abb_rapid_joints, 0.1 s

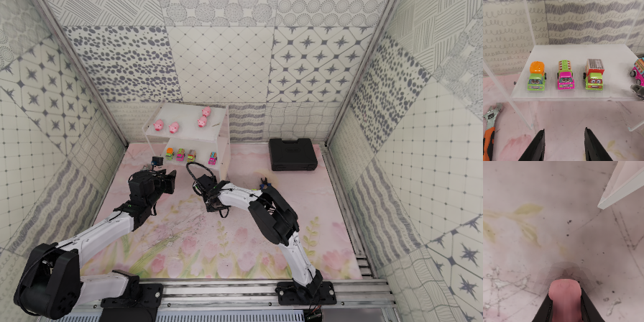R joints 48 125 90 -37 12 31, 344 26 23, 34 8 -94, 25 -97 1, 24. L joints -16 75 38 17 -6 1, 396 211 202, 92 -17 -35, -19 -98 -2, 40. Camera -119 -69 903, 63 -1 -77, -1 -100 1
T_ROB_R: MoveAbsJ [48.1,124.8,90.1,-37.4,11.6,31.0], vmax, fine, tool0;
T_ROB_R: g_MoveTo 24.4;
T_ROB_L: MoveAbsJ [-15.7,74.6,38.1,16.5,-5.7,0.7], vmax, fine, tool0;
T_ROB_L: g_MoveTo 40.1;

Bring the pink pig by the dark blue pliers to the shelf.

T_ROB_R: MoveAbsJ [47.9,124.6,89.2,-37.4,10.8,30.7], vmax, fine, tool0;
T_ROB_R: g_MoveTo 39.1;
T_ROB_L: g_MoveTo 39.0;
